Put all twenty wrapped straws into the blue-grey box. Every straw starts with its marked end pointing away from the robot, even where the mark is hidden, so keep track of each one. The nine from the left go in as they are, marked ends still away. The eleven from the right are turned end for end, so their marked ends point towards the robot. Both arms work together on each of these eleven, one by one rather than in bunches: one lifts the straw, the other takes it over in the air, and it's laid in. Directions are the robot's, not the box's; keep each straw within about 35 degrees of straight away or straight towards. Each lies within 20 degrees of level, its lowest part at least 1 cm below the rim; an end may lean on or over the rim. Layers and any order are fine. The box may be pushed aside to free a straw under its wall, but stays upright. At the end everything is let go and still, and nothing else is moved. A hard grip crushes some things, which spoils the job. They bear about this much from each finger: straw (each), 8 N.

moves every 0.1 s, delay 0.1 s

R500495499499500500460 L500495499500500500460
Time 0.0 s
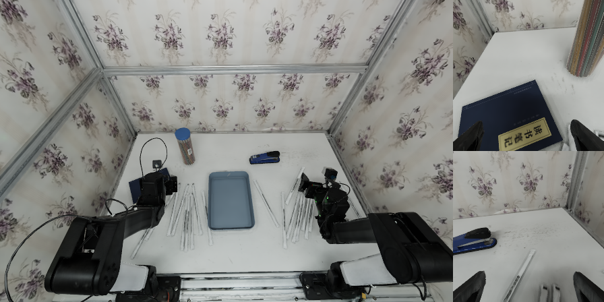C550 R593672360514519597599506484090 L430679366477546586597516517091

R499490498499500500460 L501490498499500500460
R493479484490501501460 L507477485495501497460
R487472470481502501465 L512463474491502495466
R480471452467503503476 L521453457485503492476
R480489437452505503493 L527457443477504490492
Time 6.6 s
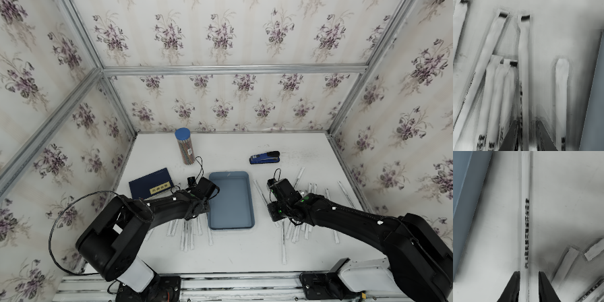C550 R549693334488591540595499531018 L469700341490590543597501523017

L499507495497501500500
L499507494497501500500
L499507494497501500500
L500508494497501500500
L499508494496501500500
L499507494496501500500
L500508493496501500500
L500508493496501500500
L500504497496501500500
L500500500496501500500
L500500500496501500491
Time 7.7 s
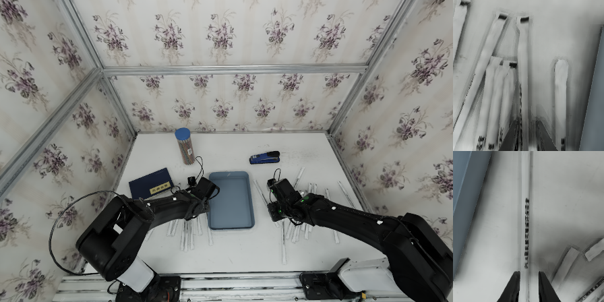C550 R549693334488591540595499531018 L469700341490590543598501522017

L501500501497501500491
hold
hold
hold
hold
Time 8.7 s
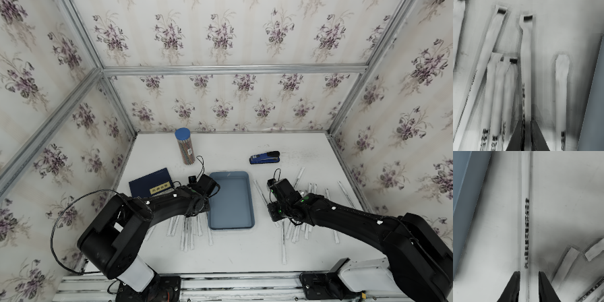C550 R549693334488591540595499531018 L469699340489592537598504521007

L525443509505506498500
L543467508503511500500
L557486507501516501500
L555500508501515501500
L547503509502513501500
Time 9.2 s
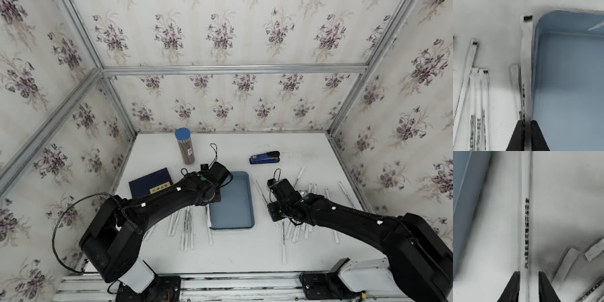C550 R549693334488591540595499531018 L484684344495592539600502508007

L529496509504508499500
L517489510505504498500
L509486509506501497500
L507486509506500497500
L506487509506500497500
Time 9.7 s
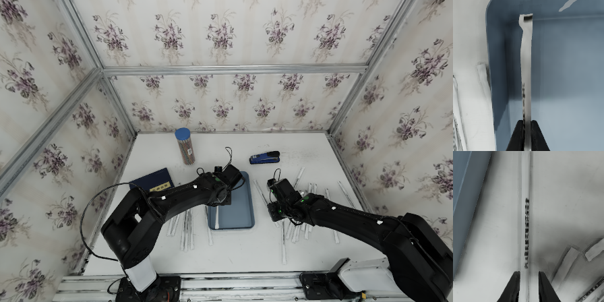C550 R549693334488591540595499531018 L492688343496593537600504499007

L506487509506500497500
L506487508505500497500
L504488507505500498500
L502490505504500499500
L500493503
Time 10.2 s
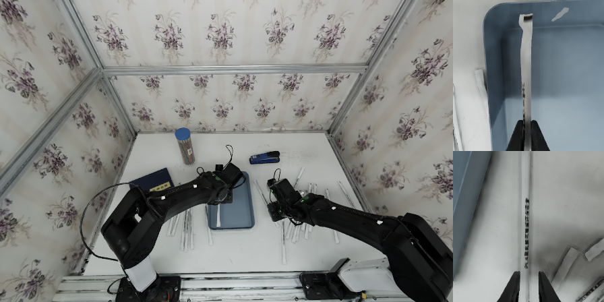C550 R549693334488591540595499531018 L493687345499592539600502499007

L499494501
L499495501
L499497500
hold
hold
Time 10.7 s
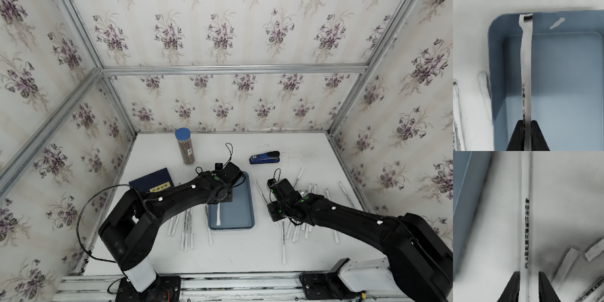C550 R549693334488591540595499531018 L493685346499591542600502499007

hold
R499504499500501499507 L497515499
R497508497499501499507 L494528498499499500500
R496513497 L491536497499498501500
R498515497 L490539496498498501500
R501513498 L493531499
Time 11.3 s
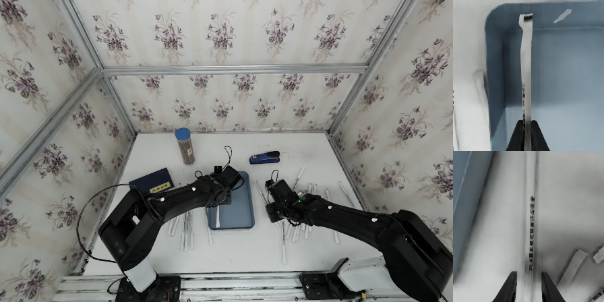C550 R547695333488591539595499532024 L492689345500591542600501499007

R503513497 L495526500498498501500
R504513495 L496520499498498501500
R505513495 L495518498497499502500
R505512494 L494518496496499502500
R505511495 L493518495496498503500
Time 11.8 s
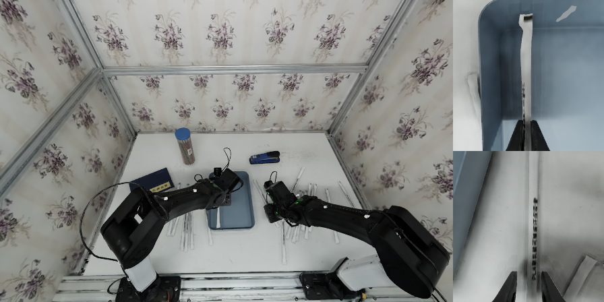C550 R546698334487591540595500531024 L493692346501590544600499500007

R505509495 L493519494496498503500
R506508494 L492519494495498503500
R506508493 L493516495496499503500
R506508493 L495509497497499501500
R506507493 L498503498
